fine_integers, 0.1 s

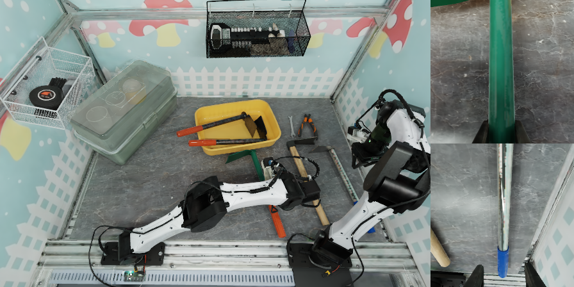R 277 -476 131, -12 -3 -99, 14 -99 1, 34. L 230 -148 45, 60 14 -79, 23 -97 0, 21. Camera -123 35 829, 57 0 -82, 1 -100 0
27695,-47616,13073,31103,2126,-1903,3414,23035,-14824,4537,-28801,-3277,-9975,2123

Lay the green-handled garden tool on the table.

27695,-47615,13074,31112,2124,-1917,3478,23334,-14831,2178,-28806,-3281,-9992,0
